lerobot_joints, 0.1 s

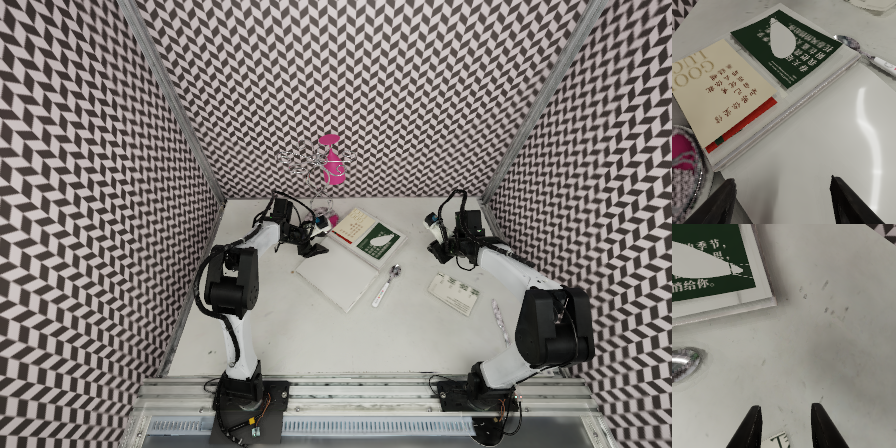R joints 2 91 63 -24 -11 -31, 411 -252 118, 57 22 -79, 55 -82 16, 30. L joints -8 117 85 -32 48 62, 439 118 102, 18 -78 -60, -98 -18 -6, 64. Camera -108 61 881, 63 1 -78, 0 -100 -1
{"right_j1.pos": 2.3, "right_j2.pos": 91.1, "right_j3.pos": 62.5, "right_j4.pos": -24.3, "right_j5.pos": -11.5, "right_j6.pos": -30.5, "right_grip.pos": 32, "left_j1.pos": -8.0, "left_j2.pos": 116.6, "left_j3.pos": 85.0, "left_j4.pos": -32.2, "left_j5.pos": 48.0, "left_j6.pos": 62.0, "left_grip.pos": 69}

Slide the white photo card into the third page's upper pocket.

{"right_j1.pos": 0.9, "right_j2.pos": 84.9, "right_j3.pos": 55.1, "right_j4.pos": -24.3, "right_j5.pos": -7.4, "right_j6.pos": -22.9, "right_grip.pos": 38, "left_j1.pos": -8.0, "left_j2.pos": 116.6, "left_j3.pos": 85.0, "left_j4.pos": -32.2, "left_j5.pos": 48.0, "left_j6.pos": 62.0, "left_grip.pos": 70}
